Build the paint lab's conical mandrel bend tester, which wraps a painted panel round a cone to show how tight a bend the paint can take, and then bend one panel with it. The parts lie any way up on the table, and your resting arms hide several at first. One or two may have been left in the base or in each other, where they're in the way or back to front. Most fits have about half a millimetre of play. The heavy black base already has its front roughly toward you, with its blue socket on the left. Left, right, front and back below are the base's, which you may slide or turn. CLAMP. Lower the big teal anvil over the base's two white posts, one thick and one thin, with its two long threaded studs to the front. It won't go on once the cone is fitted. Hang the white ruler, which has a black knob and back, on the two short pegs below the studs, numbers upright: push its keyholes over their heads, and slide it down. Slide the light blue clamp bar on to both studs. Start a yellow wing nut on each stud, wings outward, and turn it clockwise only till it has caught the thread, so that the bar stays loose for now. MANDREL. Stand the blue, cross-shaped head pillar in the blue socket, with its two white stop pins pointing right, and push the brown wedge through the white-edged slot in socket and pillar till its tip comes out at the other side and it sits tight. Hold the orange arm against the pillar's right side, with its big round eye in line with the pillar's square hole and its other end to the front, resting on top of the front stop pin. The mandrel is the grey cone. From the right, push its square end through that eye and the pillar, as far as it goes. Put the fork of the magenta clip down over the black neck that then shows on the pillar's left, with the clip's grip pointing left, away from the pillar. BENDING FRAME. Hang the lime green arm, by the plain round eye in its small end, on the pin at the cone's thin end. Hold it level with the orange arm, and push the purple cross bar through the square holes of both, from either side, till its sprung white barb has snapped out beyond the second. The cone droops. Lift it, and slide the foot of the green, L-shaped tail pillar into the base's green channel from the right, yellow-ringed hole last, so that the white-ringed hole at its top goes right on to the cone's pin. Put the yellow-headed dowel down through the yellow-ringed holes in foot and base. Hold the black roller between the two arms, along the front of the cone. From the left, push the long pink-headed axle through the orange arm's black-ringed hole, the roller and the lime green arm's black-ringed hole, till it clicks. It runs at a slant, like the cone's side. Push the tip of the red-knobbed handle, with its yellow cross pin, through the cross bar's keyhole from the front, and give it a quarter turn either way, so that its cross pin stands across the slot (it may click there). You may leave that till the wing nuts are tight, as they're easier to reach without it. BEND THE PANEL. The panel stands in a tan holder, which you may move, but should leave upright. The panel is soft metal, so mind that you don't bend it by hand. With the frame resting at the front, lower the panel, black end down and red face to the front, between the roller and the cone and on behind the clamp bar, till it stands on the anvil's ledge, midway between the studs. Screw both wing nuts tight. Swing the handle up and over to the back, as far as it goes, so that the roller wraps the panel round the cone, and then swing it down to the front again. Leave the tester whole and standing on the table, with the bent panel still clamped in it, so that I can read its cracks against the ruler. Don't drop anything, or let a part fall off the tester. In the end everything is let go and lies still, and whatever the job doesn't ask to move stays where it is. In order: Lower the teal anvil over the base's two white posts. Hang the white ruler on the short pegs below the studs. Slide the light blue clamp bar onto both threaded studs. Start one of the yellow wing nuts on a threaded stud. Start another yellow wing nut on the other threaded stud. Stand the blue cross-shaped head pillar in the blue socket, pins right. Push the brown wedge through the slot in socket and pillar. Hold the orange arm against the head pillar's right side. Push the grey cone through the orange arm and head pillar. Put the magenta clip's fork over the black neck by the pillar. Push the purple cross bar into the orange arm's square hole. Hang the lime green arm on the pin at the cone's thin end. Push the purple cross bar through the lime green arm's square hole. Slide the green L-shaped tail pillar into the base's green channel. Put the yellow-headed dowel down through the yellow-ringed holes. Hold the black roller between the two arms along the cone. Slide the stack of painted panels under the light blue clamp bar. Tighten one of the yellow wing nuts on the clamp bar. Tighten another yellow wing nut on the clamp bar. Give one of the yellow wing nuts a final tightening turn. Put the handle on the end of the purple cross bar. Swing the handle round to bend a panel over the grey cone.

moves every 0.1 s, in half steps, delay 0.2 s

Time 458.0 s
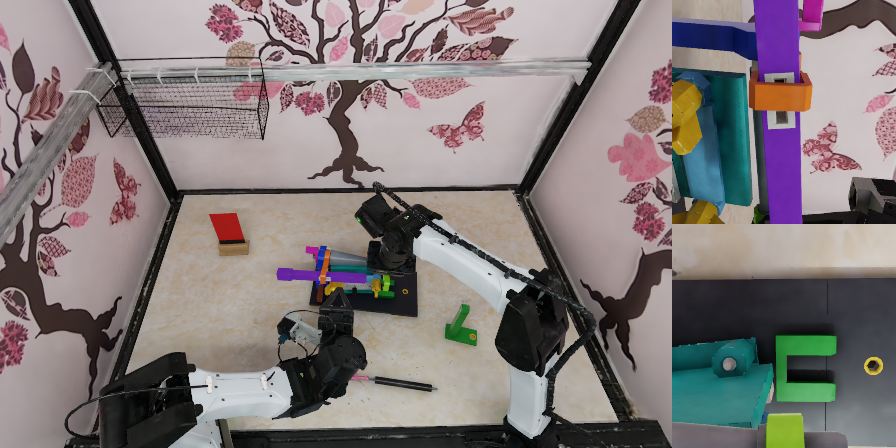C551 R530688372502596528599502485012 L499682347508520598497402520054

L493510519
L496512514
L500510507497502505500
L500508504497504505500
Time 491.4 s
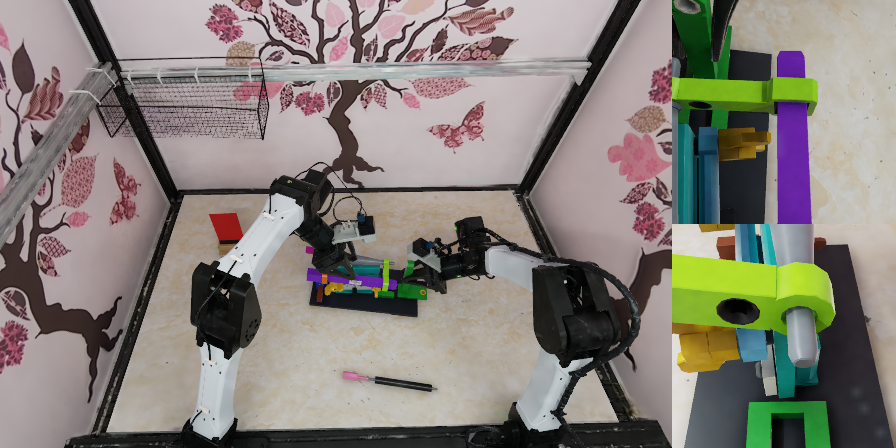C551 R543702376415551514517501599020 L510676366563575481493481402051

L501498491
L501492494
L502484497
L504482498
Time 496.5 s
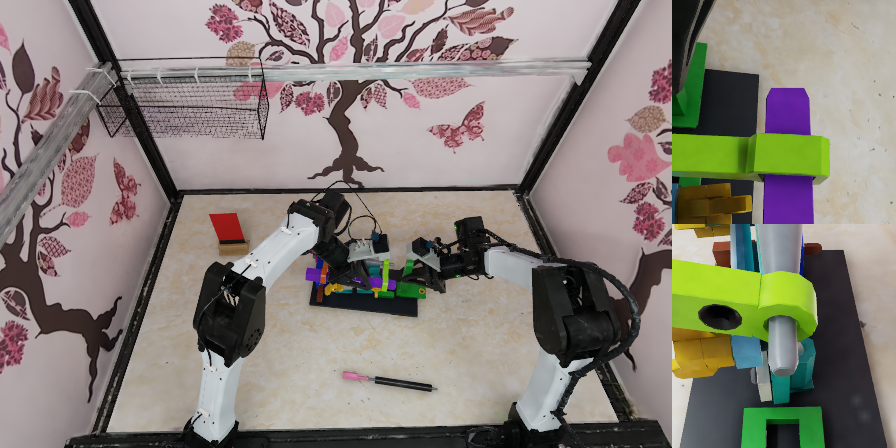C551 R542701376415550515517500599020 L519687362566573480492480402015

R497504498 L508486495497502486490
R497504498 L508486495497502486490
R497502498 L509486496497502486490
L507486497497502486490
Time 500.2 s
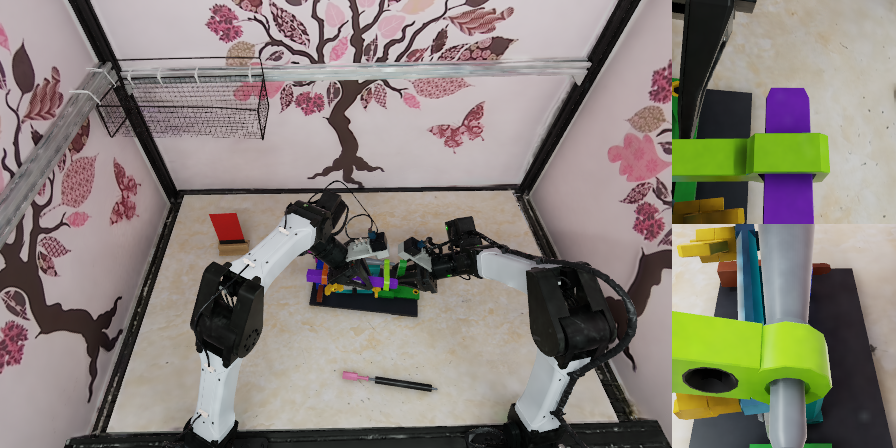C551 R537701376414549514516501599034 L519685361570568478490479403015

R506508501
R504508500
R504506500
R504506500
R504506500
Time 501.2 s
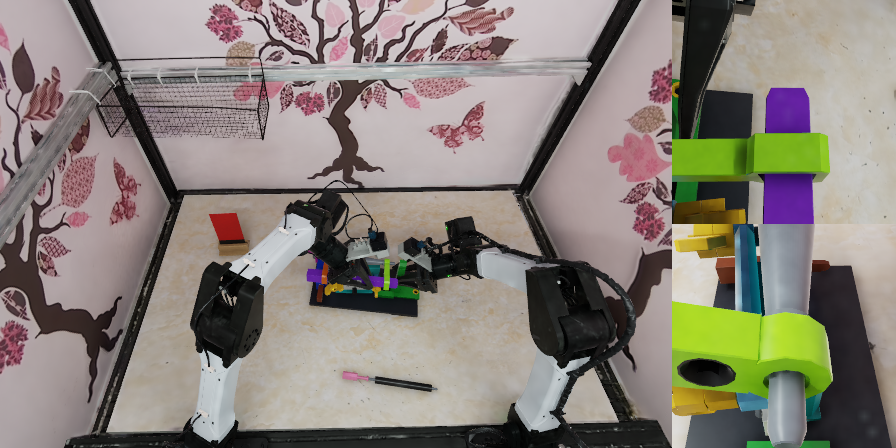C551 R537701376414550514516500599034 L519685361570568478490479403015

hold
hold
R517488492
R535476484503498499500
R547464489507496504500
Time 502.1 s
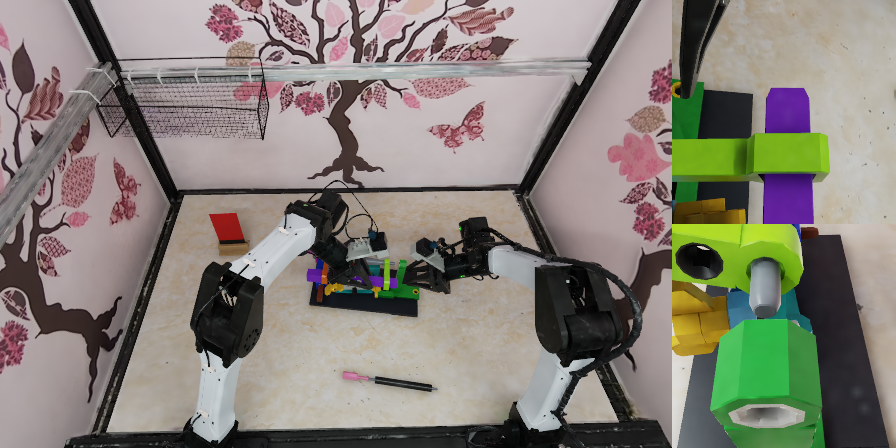C551 R546702376416552516518500598027 L519685361570568478490479403015

R509546485498498515500
R499552486499496513500
R495548485501496510500
R495532490501496510500
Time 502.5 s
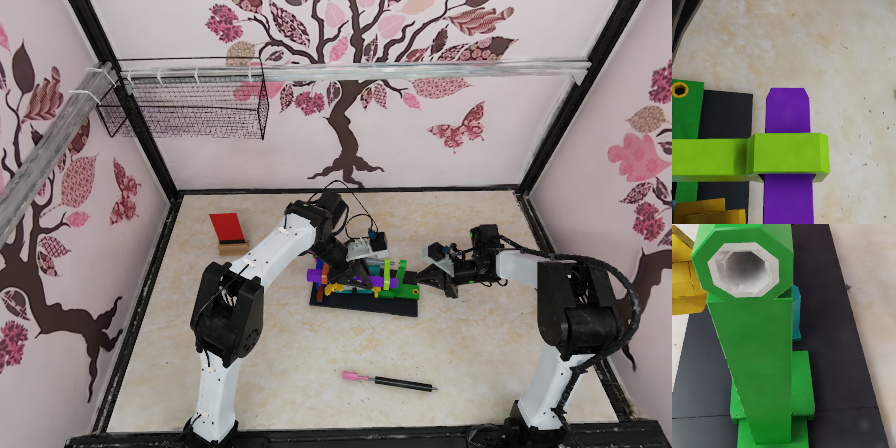C551 R551707376414548517520501598002 L519685361570568478490479403015

R493522493501498510500
R491518495501498510500
R489518491499498509500
R490514489496498510500
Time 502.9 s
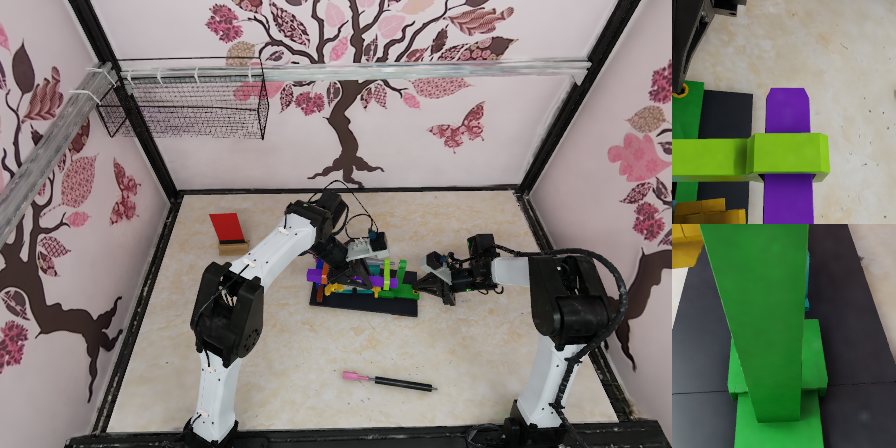C551 R551714375413547517520502598002 L519685361570568478490479403015

R484504492496498510500
R478498494499498509500
R474494493499498509500
R470494491498496508500
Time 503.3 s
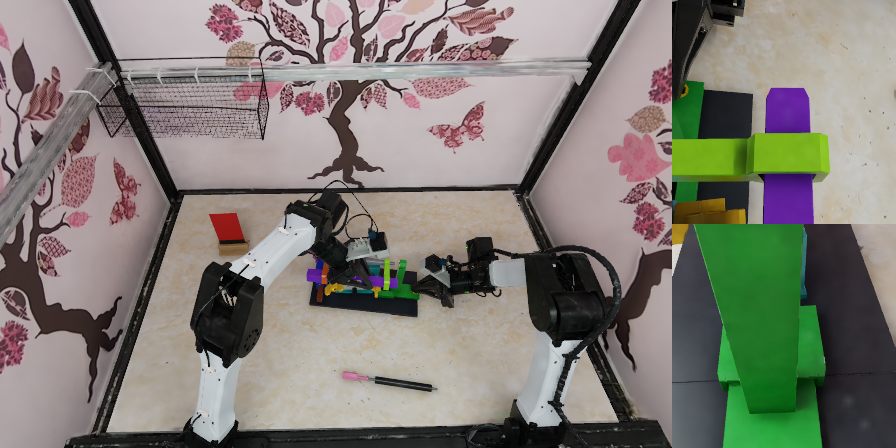C551 R551717376413547518521501598002 L519685361570568478490479403015

R473492491496496507500
R480494490496498507500
R486494492496498507500
R489496491496498507500
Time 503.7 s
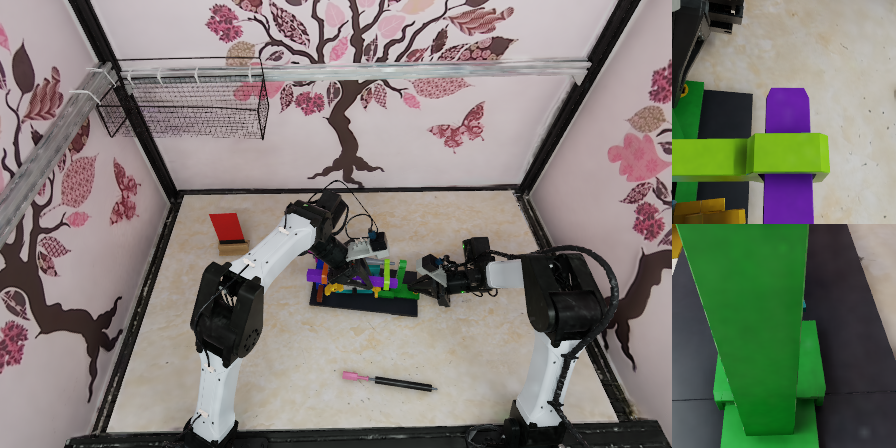C551 R549717376413546518520500598002 L519685361570568478490479403015

R488496488496498507500
R488496488496498507500
R490496489497496505500
R492496490
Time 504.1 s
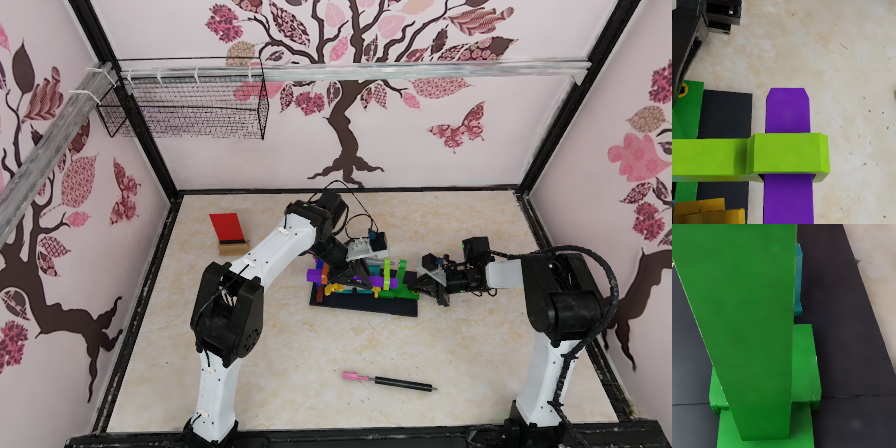C551 R548716376413545518521500598002 L519685361570568478490479403015

R496496495
R498498496
hold
hold
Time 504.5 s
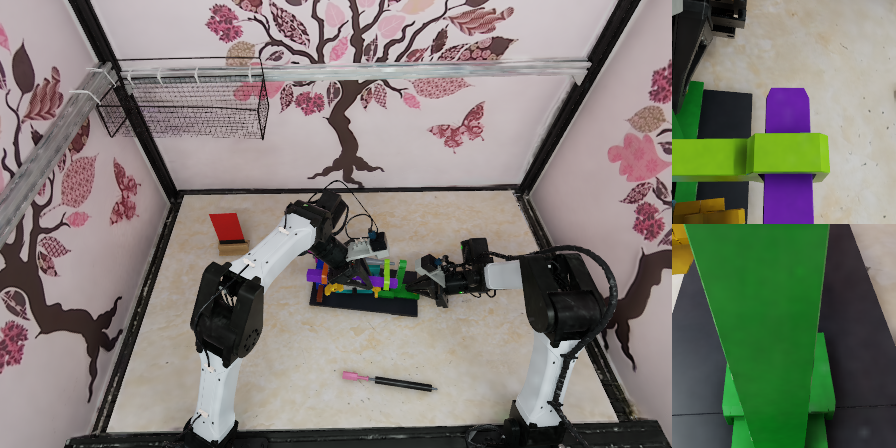C551 R547716375412544517520501598002 L519685361570568478490479403015

hold
hold
hold
hold
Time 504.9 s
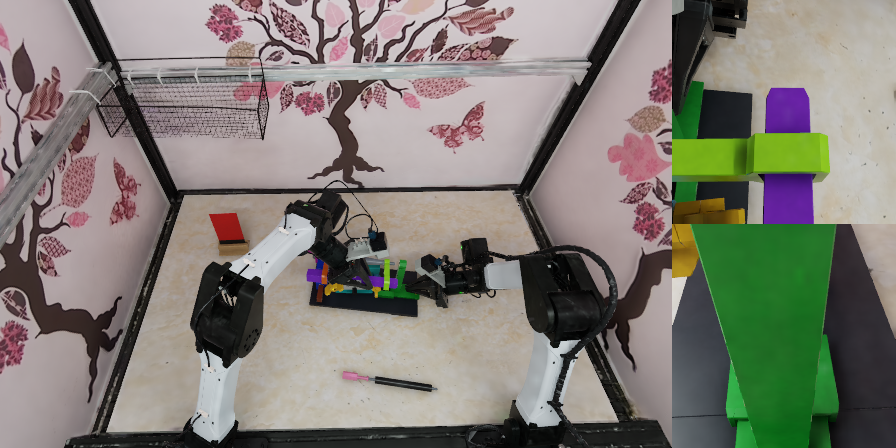C551 R547716375411543517519502598002 L519685361570568478490479403015

hold
R494498506500502500500
R486498508498504499500
R483498508
R483500508
R488504509
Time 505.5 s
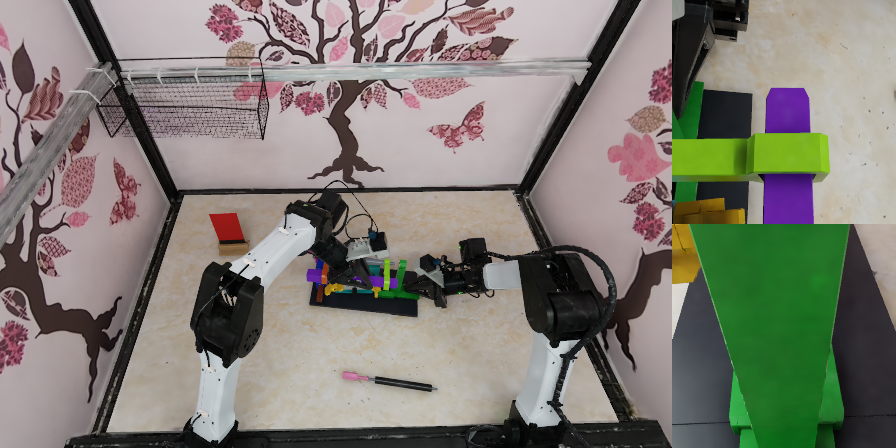C551 R546716375411543516519503598002 L519685361570568478490479403015

R489508510499506497500
R491508511499506497500
R489510510500506496500
R488510512500506496500
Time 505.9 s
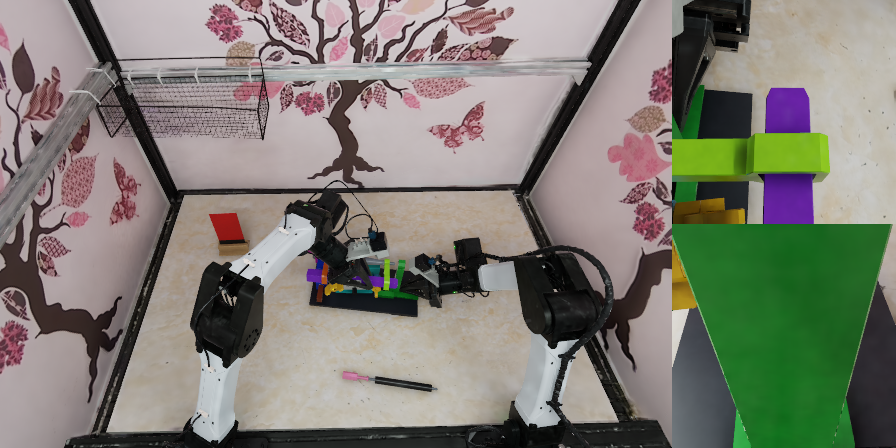C551 R543715375411542515518504598002 L519685361570568478490479403015

R488512512499506495500
R488512512499506495500
R488510512500506496500
R488508512501506494500
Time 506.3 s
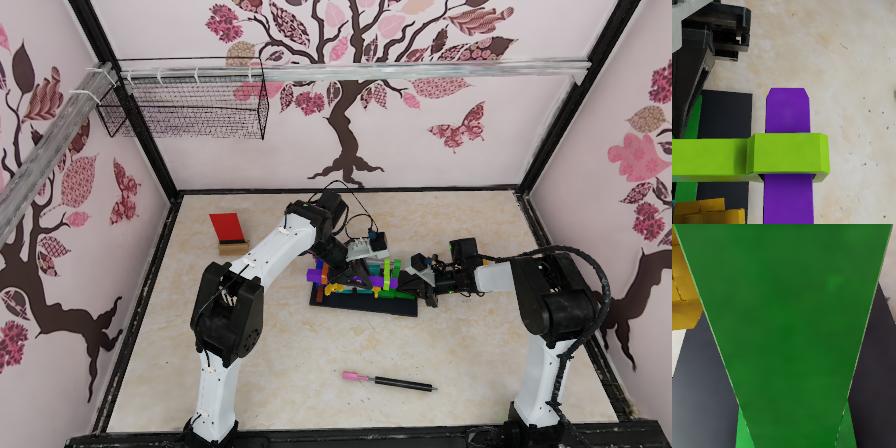C551 R540715375410542515518504598002 L519685361570568478490479403015

R487506513503504495500
R488506512503504495500
R488506512505504496500
R492506514503504495500
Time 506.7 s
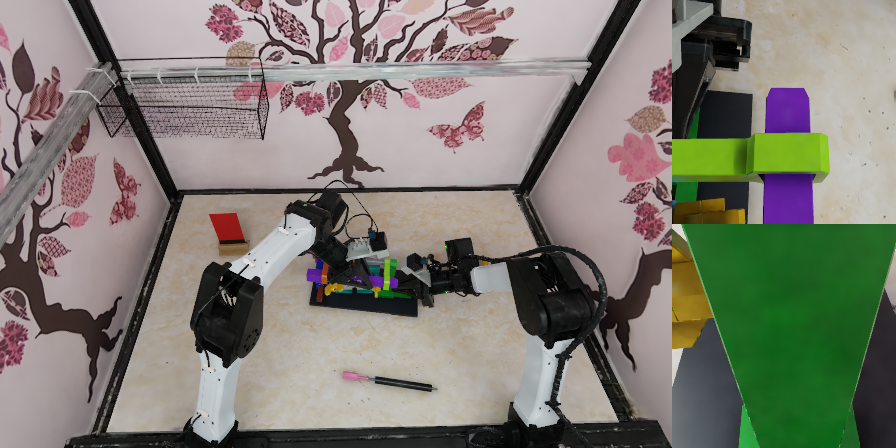C551 R538715375410542514517504598002 L519685361570568478490479403015

R494506513503506495500
R497506512503506495500
R495506511505504496500
R495506511505504496500
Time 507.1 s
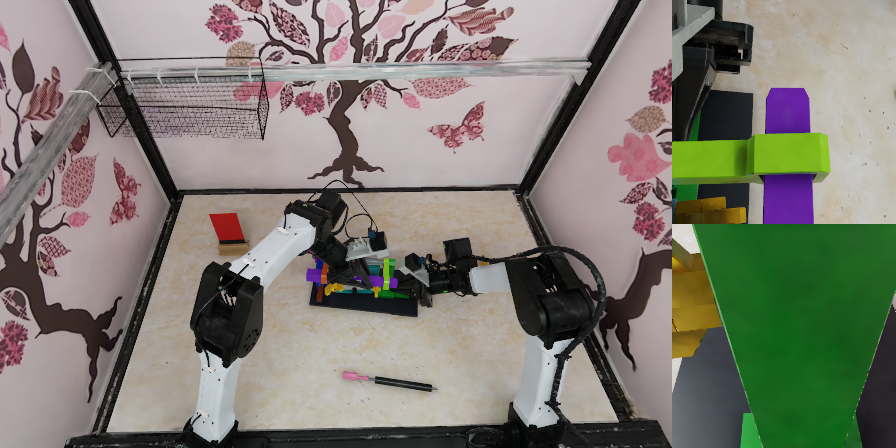C551 R537715375410542514517504598002 L519685362570568478490479403015

R497506512505504496500
R495506511505504496500
R496504510505502496500
R496502507
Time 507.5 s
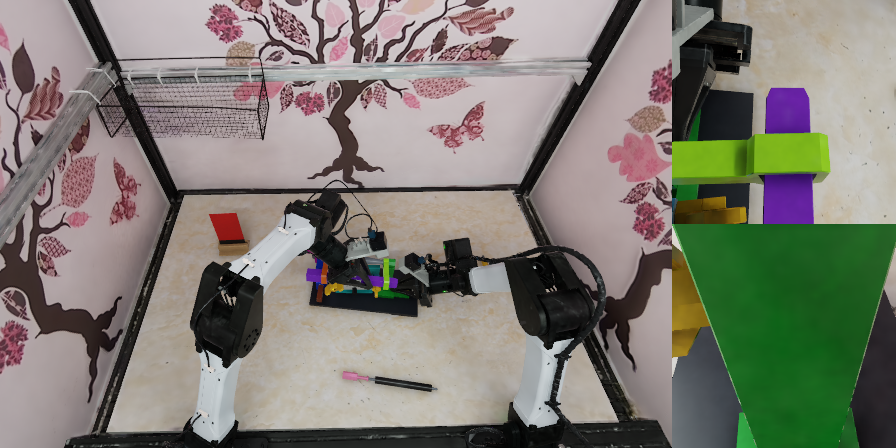C551 R537716375411543515518504598002 L519685362570568478490479403015

R495500504
R495500504
R496498502
R496498502
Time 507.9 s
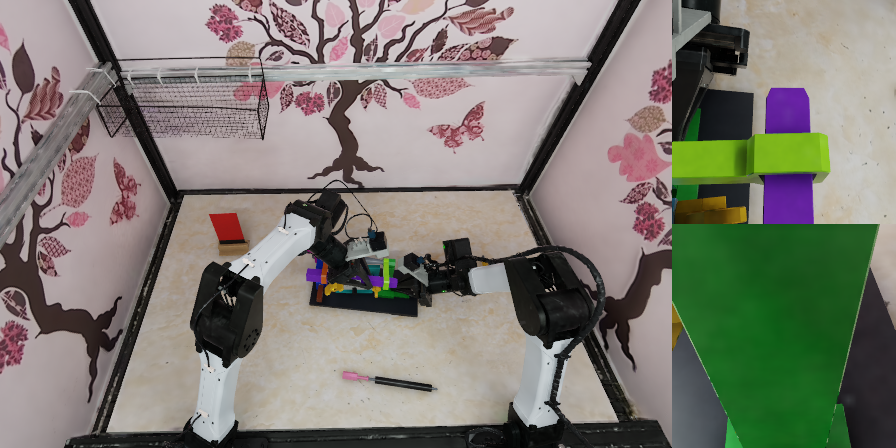C551 R537716376412544516520503598002 L519685362570568478490479403015

R496498502
R496498502
R496498502
R496498502
R496498502
R496498502
R496498502 L500502500500500500514
R496498502 L500502500500500500511
R496498502 L500502500500500500510
R496496502
R497496501
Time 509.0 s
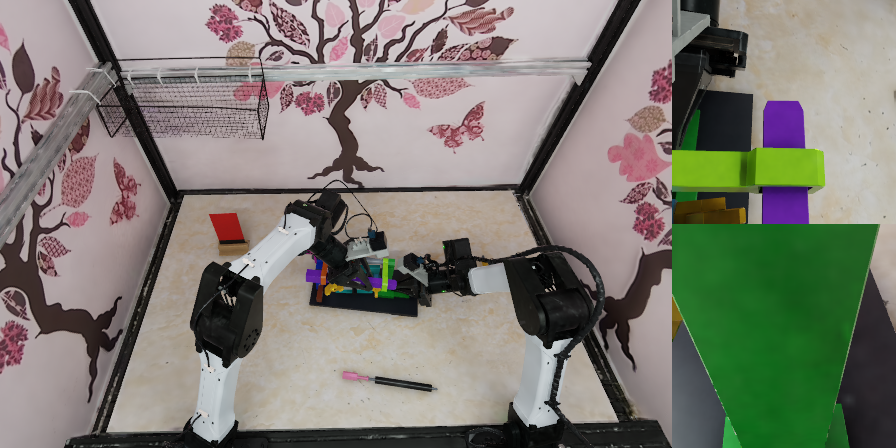C551 R537716376412544517520503598002 L519685361571567478490479403026

R496496502
R496496502
R496496502
R497496501
R496496502
R497496501
R496496502
R497496501
R496496502
R496496502
R496496502
R496496502
R496496502
R497496501
R521486496 L488490500501502503500
R543478491504498498500 L480476502502504501500
R563468501503506495500 L473468507
R579454513503516495500 L467464515502500501500
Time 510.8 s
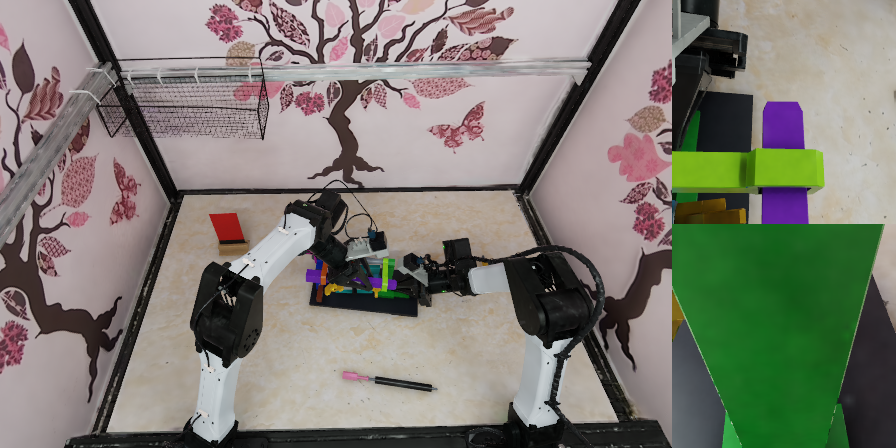C551 R537717376412544516519502598002 L519685361570567478489479403026

R584454521498528492540 L459470517498496503500
R578462517493534489540 L455474512493496503500
R575474511488540486530 L468484506493498503500
R581484510483548485511 L480494502493500503500
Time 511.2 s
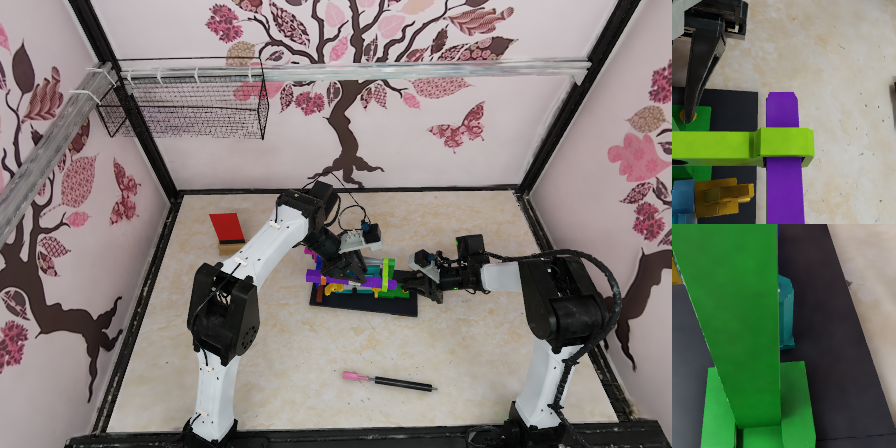C551 R545713378415547523526498597030 L515679363571567479489482402026

R590486513485554486506 L492504498493500503500
R593486520488556488500 L497506498493500503500
R595488521492558490500 L497508501
R597492522494558491500 L497508501
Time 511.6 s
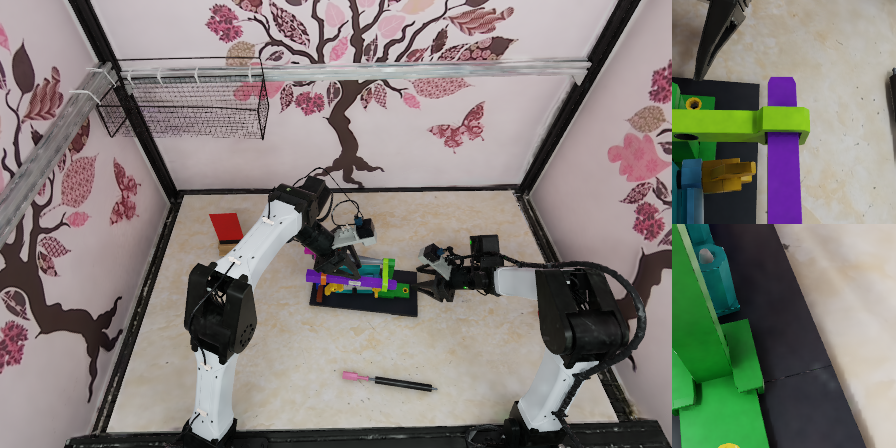C551 R554711380425555537544500590051 L512676364571568480490481402026

R598496520497560493500 L498508503
R598494520500560493500 L498508503
R601490519503562495500 L500510504
R604484521507564497500 L498512503
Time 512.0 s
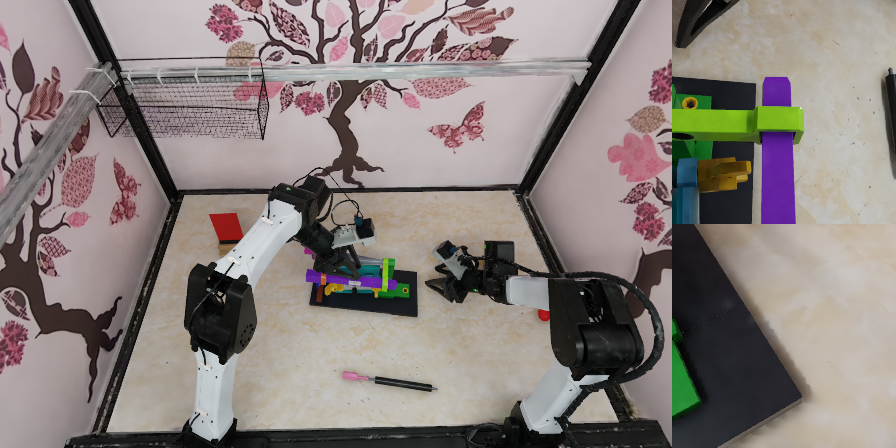C551 R565713382440560552566501575051 L512676363570568479490481402026

R608478519510564499500 L498510503
R609474517512566500500 L498504503
R608470515513564501500
R606466511515564502500
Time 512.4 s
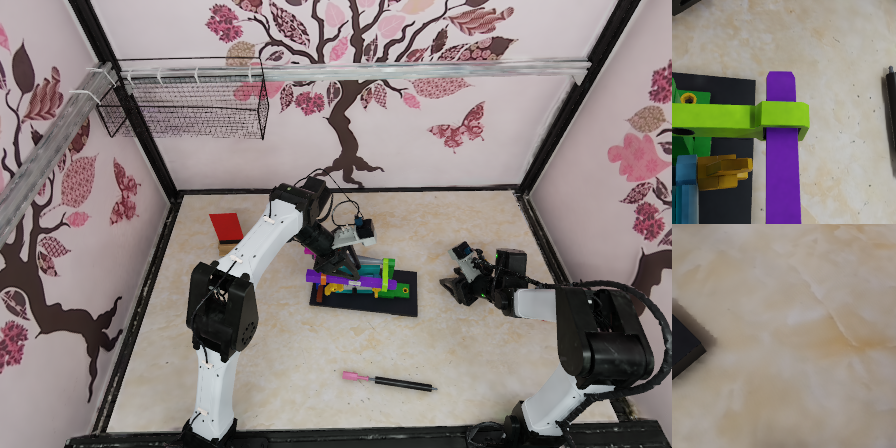C551 R577715382458562566584499554051 L512677364570568478490479403026

R608462507518564504500
R607460502520564505500
R604462495520560505500
R595462490520554505500
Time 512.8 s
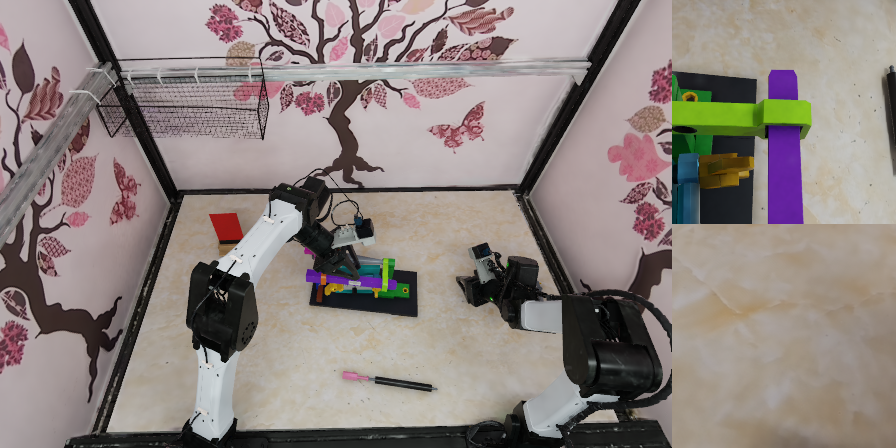C551 R589714382478560577596498529051 L512677364570568478490479403026

R576464495518542504500
R564470492517534503500
R557474490515530502500
R552478487513526501500
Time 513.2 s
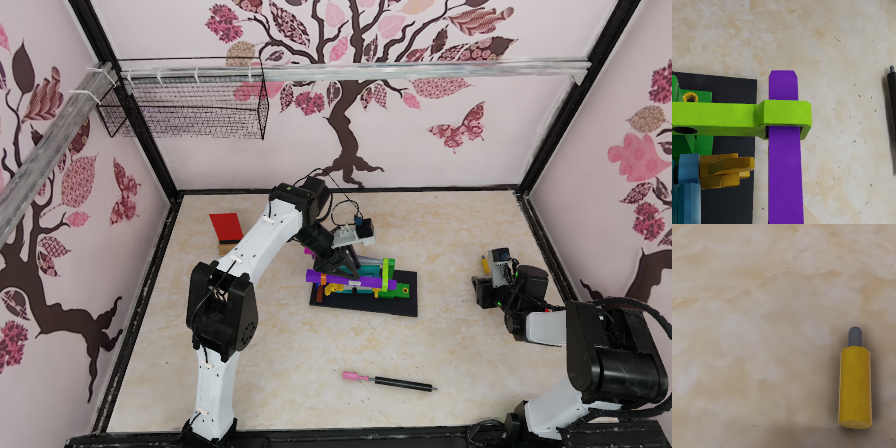C551 R598714380495557582600499507051 L512677364570568478490479403026

R547476496513522501500
R542474504514518499500
R535476512513514498500
R530486512510512499500
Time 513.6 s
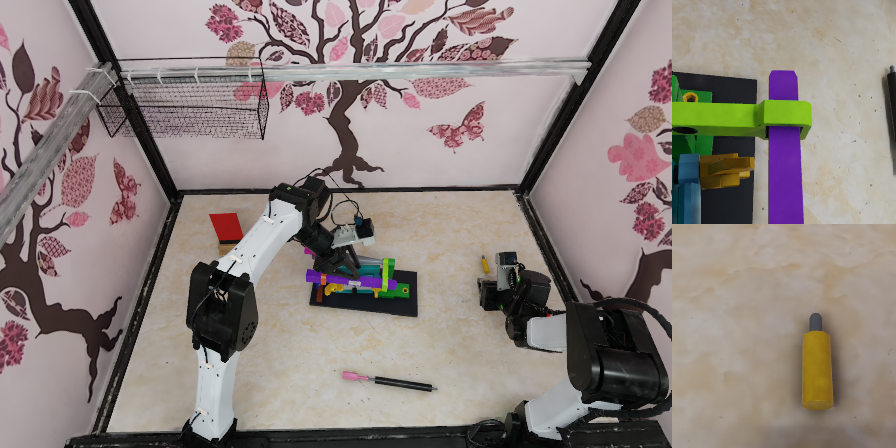C551 R601715378501555583600500499051 L512677364570568478490479403026

R525496513505508499500
R523494516505506499500
R522486518507506500500
R524476519510506499500
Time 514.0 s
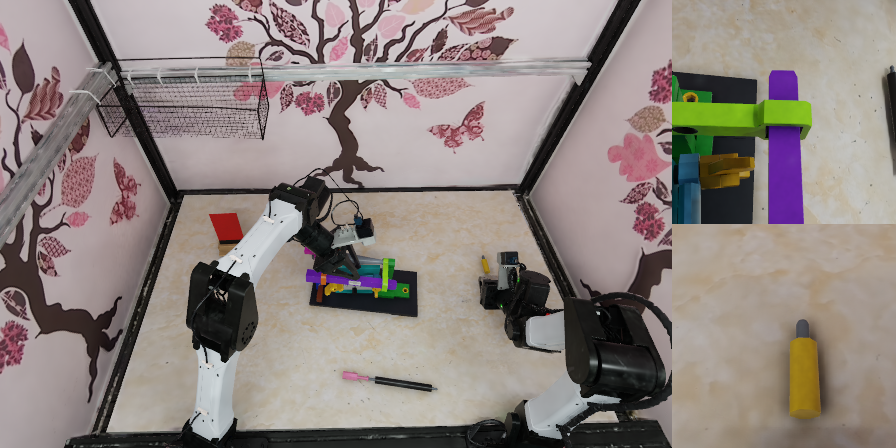C551 R602715379503554584600500496051 L512677364570568478490479403026

R524474515510506499500
R523476512510506499500
R522478511510506499500
R523478509508506498500
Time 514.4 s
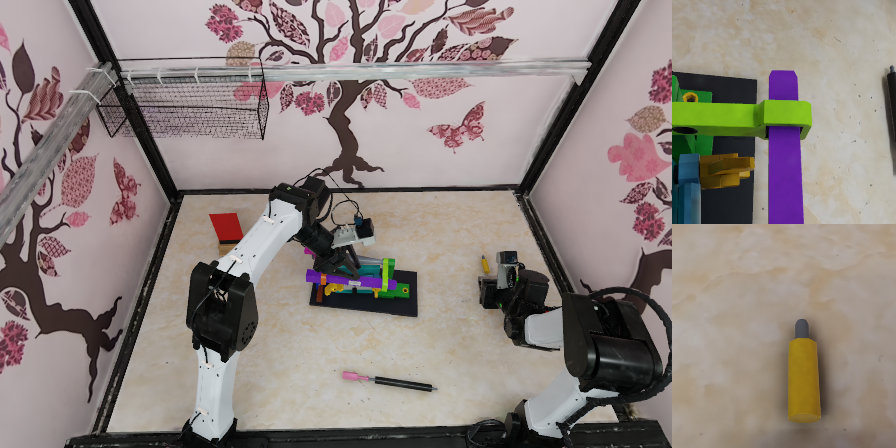C551 R603716380503554584600501496051 L512677364570568478490479403026

R518480509508504498500
R516484505505504499500
R510488504
R503492502
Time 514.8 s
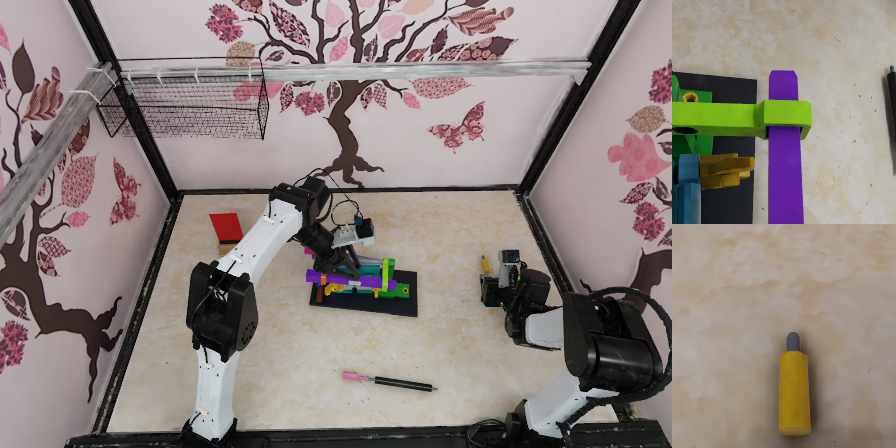C551 R604715381504552585600500495051 L512677364570568478490479403026

R502492501
R502492501
R502494501
R500494500
hold
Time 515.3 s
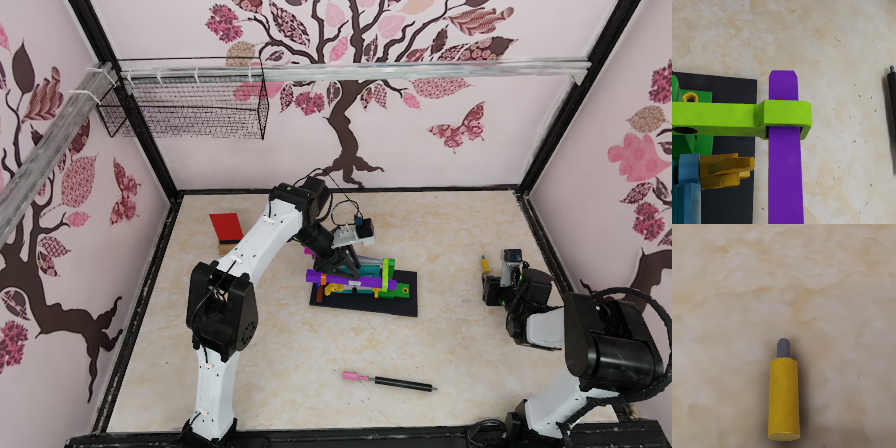C551 R605714381505551586600500494051 L512677364570568478490479403026

hold
hold
hold
hold
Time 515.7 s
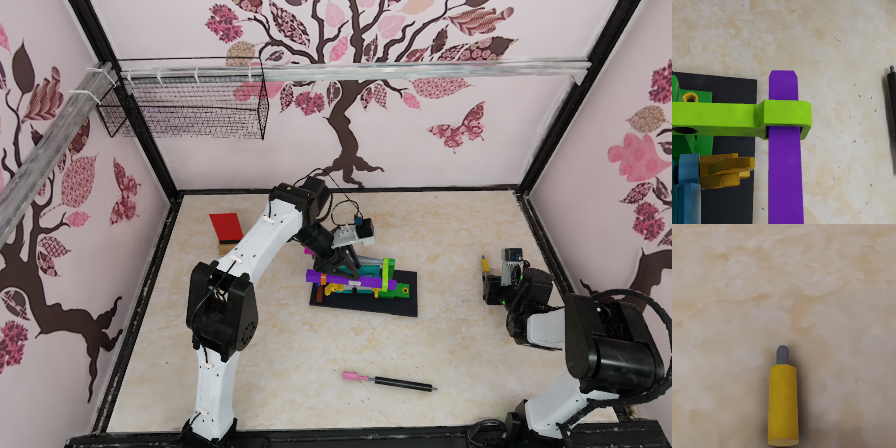C551 R605713382505550586600500494051 L512677364570568478490479403026

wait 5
R502510515500502500500
R504516533502506501500
R501524545502504501500
R500530542
R493526535500498500500
R493518524
R492514521
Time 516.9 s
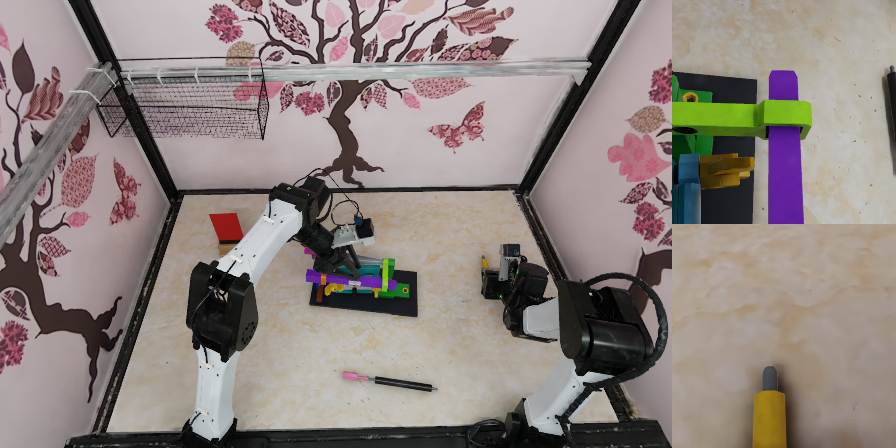C551 R606716387507551586600500492051 L512677364570568478490479403026

R493518519
R492520521
R491522518
R491520518
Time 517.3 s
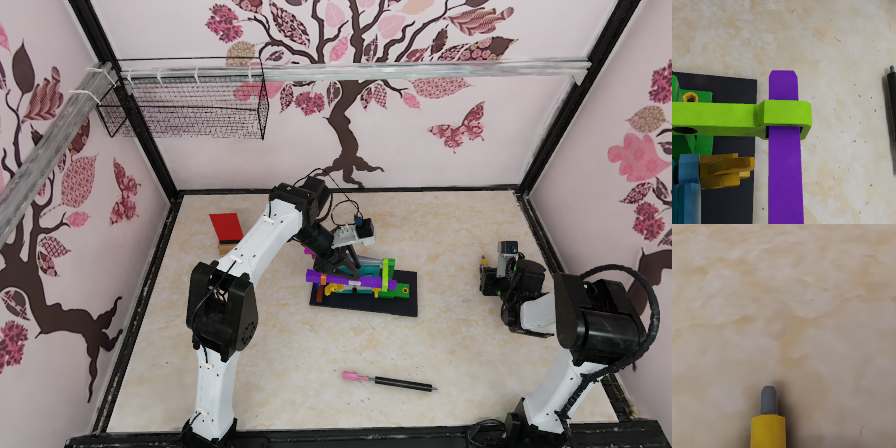C551 R607717390507550586600500492051 L512677364570568478490479403026

R491520518
R492518514
R492514509
R492512505
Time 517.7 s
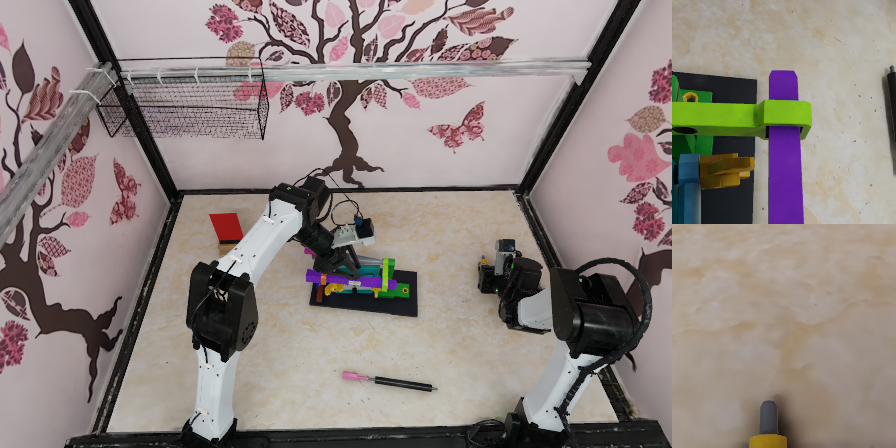C551 R606719393507550586600500492051 L512677364570568478490479403026

R491512504
R491514504
R491514504
R493512503
R497504501
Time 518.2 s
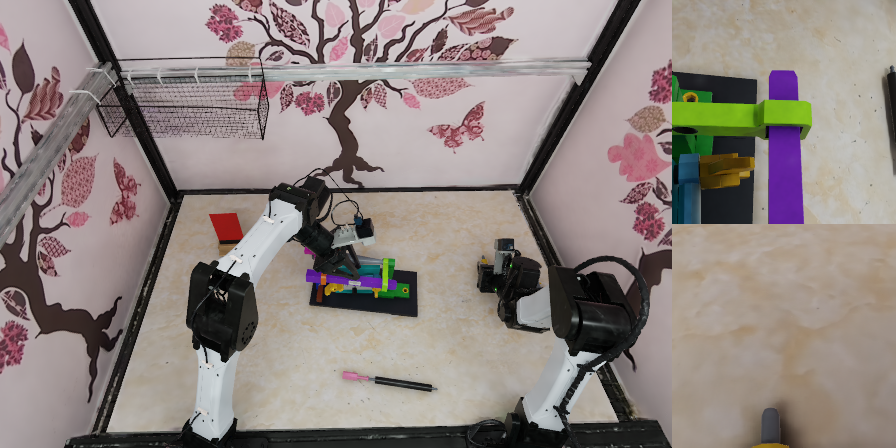C551 R606720394507550586600499492051 L512677364570568478490479403026

hold
hold
R500500500499500502460
R500500500497500501460
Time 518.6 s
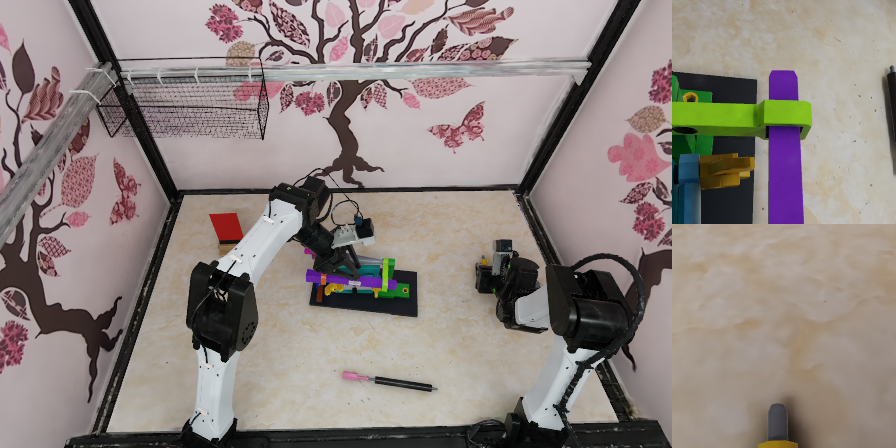C551 R606721394507551586600500493051 L512677364570568478490479403026

R500502500497500501468
R499504497497500501485
R499506495497500501487
R499506495497500501487
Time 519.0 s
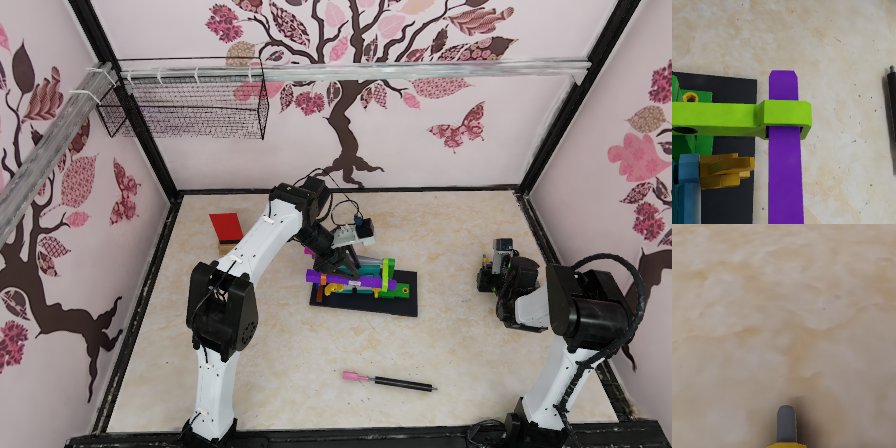C551 R606720395507550586600500492014 L512677364570568478490479403026

R499504495497500501486
R498504496
R499502497
hold
hold
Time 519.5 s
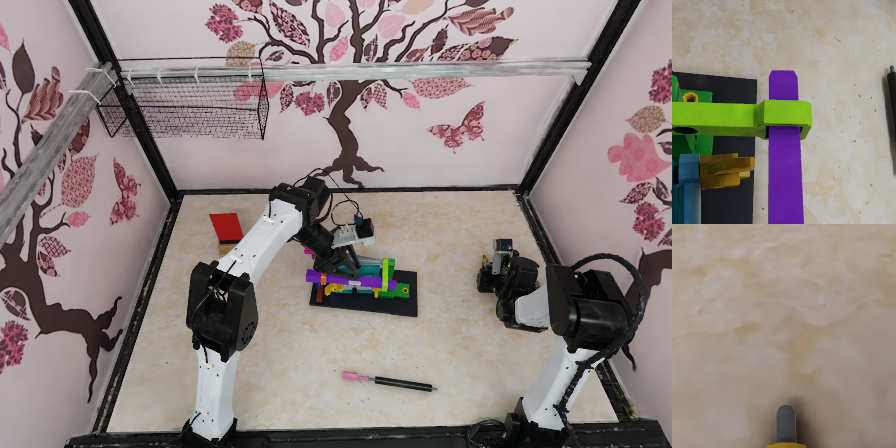C551 R606720394507551586600500492014 L512677364570568478490479403026

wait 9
R498488492493500503490 L500500493508498510500
R498476487490502505490 L500502484515498521500
R486468492483502516490 L501496479523496528500
R476462502483502525490 L501486475528494527500
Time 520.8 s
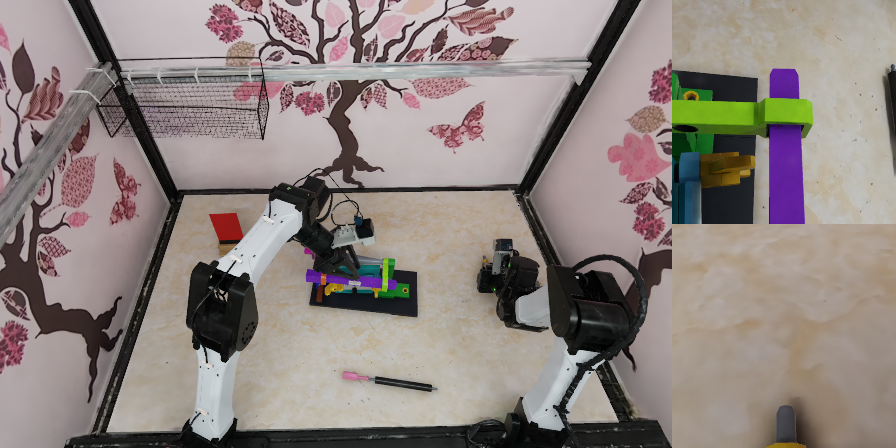C551 R605720393506553585600501492014 L511678364569569479491479403026

R463472515476500532490 L502474478534494525500
R454482519468500537490 L499472483537492525500
R446484516462502540490 L500480488538490526500
R439482507459504541490 L500488488540488527500
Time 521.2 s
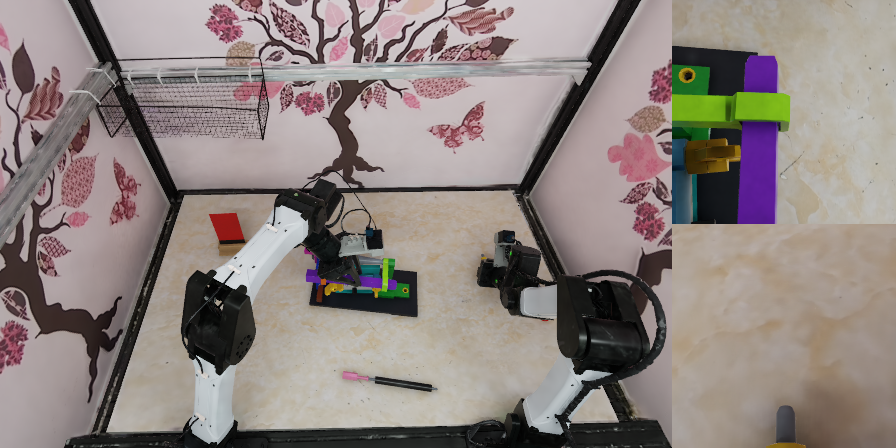C551 R602715394501562579599510490014 L513677360559579486493489401026

R436478501458506542490 L504492493540486527500
R436476498458508542490 L507490497544484524500
R437482496457510539490 L512496503545482523500
R436490494457510537490 L517502503545482523500
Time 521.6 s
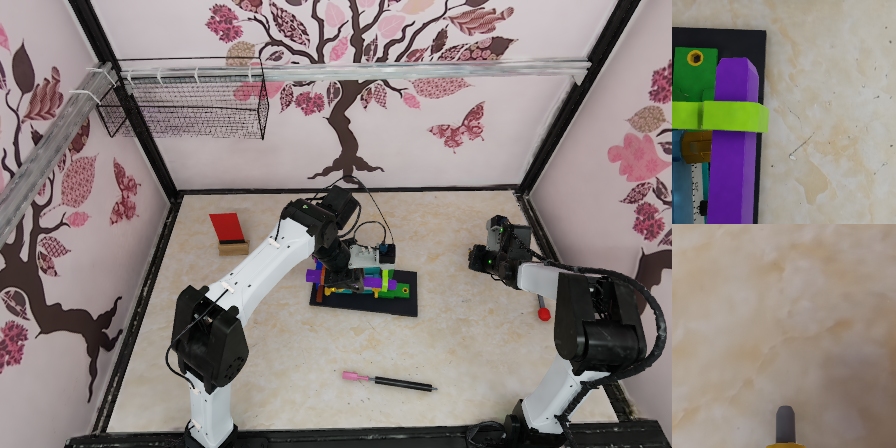C551 R593711397490574566595526485014 L514677355548587500494503400026

R436508486453510535490 L522510506543482522500
R437520480447512533490 L525516508542482519500
R437520476446512530490 L525514508544480515500
R437514473447514529490 L527508509545480511500
